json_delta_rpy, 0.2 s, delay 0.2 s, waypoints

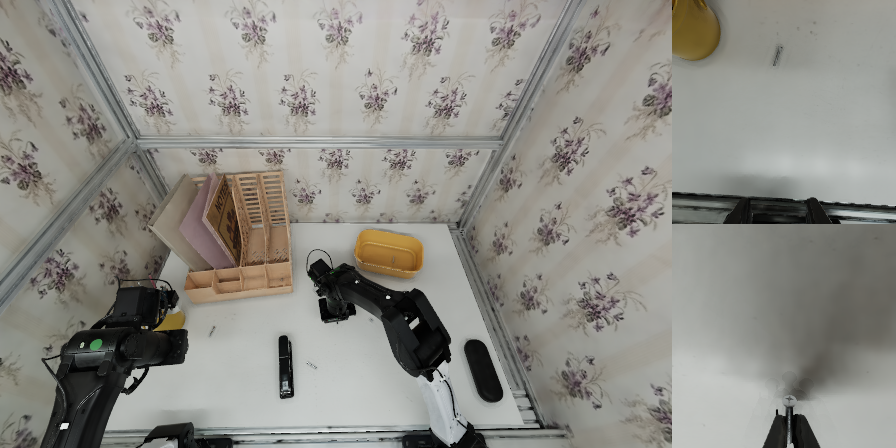R 333 -51 26, 5 -2 -100, 16 -99 3, 3. L 181 314 211, 33 3 -94, 7 -100 -1, 28. Camera -63 -26 883, 68 -3 -73, -2 -100 2

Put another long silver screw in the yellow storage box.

{"right": {"position": {"x": 4.2, "y": 3.5, "z": 21.6}, "rotation": {"roll": 2.1, "pitch": -2.4, "yaw": 0.0}, "grip": 0.00}, "left": {"position": {"x": -0.9, "y": -0.1, "z": -0.2}, "rotation": {"roll": 0.1, "pitch": 0.4, "yaw": 0.3}}}
